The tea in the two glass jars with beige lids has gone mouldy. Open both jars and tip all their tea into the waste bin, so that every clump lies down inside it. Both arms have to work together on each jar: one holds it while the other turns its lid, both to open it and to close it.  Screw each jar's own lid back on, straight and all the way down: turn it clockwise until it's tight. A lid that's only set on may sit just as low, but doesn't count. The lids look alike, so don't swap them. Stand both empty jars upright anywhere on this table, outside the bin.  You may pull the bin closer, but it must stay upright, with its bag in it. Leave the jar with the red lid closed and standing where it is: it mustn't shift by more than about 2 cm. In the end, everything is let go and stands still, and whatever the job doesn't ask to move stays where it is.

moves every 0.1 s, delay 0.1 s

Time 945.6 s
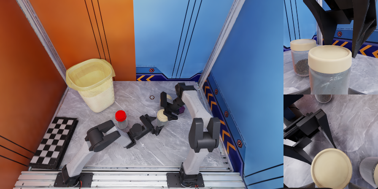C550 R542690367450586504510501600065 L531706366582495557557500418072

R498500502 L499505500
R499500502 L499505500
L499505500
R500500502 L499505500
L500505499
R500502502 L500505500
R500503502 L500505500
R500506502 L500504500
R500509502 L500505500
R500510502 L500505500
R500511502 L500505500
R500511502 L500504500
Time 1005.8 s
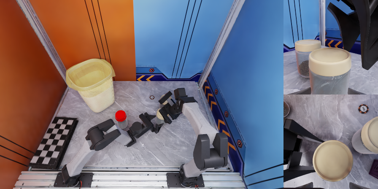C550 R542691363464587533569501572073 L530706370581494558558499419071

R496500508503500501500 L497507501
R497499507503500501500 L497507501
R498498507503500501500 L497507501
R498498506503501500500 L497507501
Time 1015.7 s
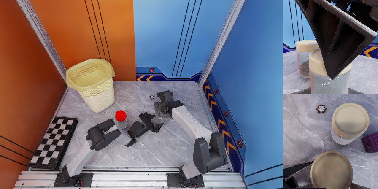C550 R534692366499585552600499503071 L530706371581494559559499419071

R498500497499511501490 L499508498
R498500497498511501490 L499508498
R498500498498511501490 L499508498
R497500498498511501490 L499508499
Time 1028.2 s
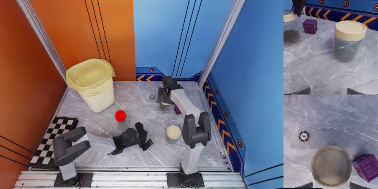C550 R541691392508586550599500485074 L512709338584537538542498409074

L490425520511497484500
L500427519512498482500
L497430518512498484500
L488430520510498486500
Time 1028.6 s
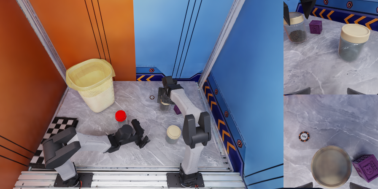C550 R541691392508586550599500485074 L505704341583540539544497410074

L490428521511497484500
L499430519513498483500
L506440512513500484500
L500441513512500485500
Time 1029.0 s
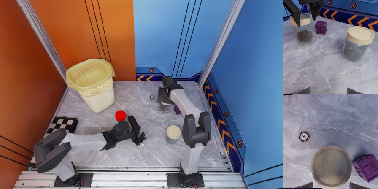C550 R541691392508586550599500485074 L501700343581541541546497411074

L495433517512499485500
L492428521513498484500
L497430520514498483500
L500433517514498484500
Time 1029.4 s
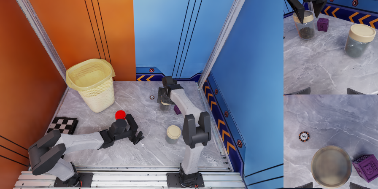C550 R541691392508586550599500485074 L497697345580543541547496412074

L501436516514499485500
L501435517514499484500
L502432520515498483500
L504432520516498483500
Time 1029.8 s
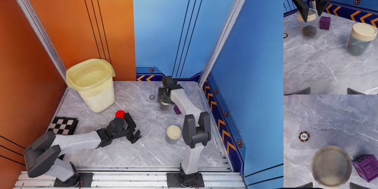C550 R541691392508586550599500485074 L493697345579546541548496412074

L505431519516499483500
L505430520516499483500
L507430520517499482500
L510430519517499482500
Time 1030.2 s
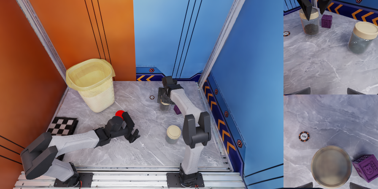C550 R541691392508586550599500485074 L491697346578548541549495413074

L513431519518499481500
L513431519518499481500
L514430520518499481500
L514430520518499481500
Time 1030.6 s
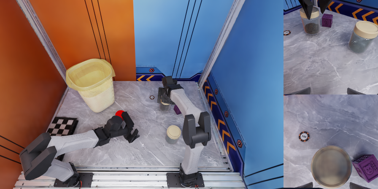C550 R541691392508586550599500485074 L490696346578548541548496413074

L512432520517499482500
L512442517515499484500
L511457513512500487500
L510470510510500489500
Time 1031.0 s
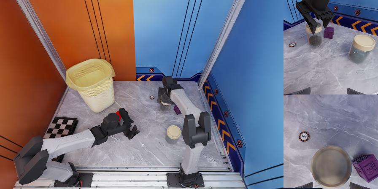C550 R541691392508586550599500485074 L491686348581538545549498413074

L509473509509500490500
L509473509509500490500
L509474509509500490500
L508475509508500491500
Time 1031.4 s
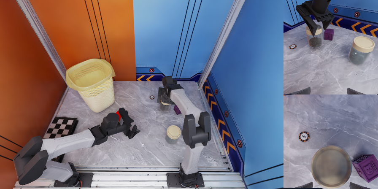C550 R541691392508586550599500485074 L492685349582537545549499413074

L507478507507500492500
L506482506506500493500
L505485504504500495500
L503490502503500496500
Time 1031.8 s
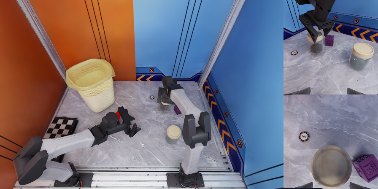C550 R541691392508586550599500485074 L493680350583530546549500413074

L501495501
hold
L500502499
L499504499
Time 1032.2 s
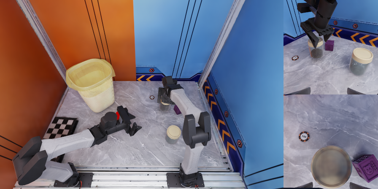C550 R541691392508586550599500485074 L494678351584526547549500413074

L499504499
L499505499
L499504499
L499504499
L499504499
L499504499
L499504499
L499504499
L499504499
L499504499
R501500501 L499504499
R501500502 L499504499
R501501506 L499503500
R502501508501500500500
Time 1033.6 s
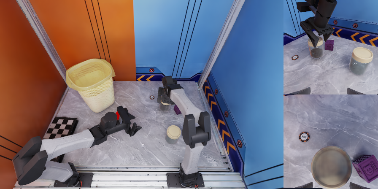C550 R541691393508586550599500485074 L494679351584527547549500413074

R502501506
R503501506
R503500508
R503500508
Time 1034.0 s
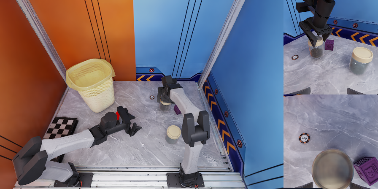C550 R541692394508586550599500485074 L494679351584527547549500413074

R504500507
R504500506
R504500505
R504500503
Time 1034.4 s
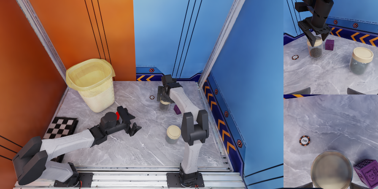C550 R541692396508586551599500485074 L494679351584527547549500413074

R504500501
R504500501
R504500501
R503500501
R502500501
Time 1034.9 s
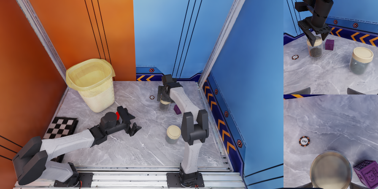C550 R541692396507586551599500485074 L494679351584527547549500413074

R502500501
hold
hold
hold
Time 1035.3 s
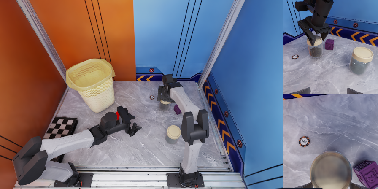C550 R542692396507586551599500485074 L494679351584527547549500413074

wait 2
R500500500500500500493
R500500500500500500493
R500500500500500500495
hold
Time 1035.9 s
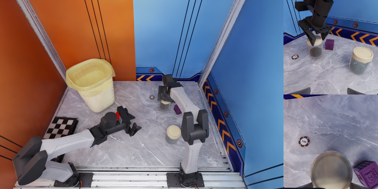C550 R542692396507586551599500485072 L494679351584527547549500413074

hold
R500500500500500500506
R500500500500500500504
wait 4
R500500500500500500490
hold
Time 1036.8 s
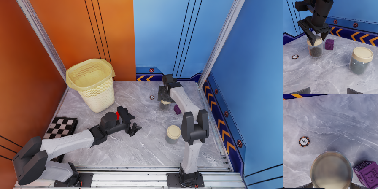C550 R542692396507586551599500485071 L494679351584527547549500413074

R500500500500500500504
hold
hold
R500500500500500500490
